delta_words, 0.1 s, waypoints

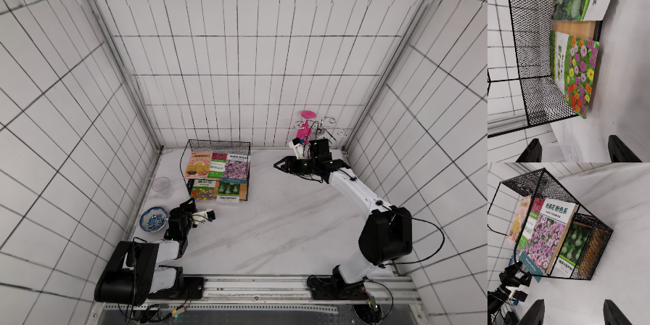R 151 649 533, -74 53 42, 67 67 33, 50. L -233 817 440, 5 42 91, 7 90 -43, 56. Camera 889, 0 76 65, 100 0 0

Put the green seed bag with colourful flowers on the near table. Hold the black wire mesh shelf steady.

R left 60 up 13 away 5 tipnear 17 cw 2 tipleft 9 close 1 L right 3 near 2 tipaway 1 cw 3 tipleft 6 close 1
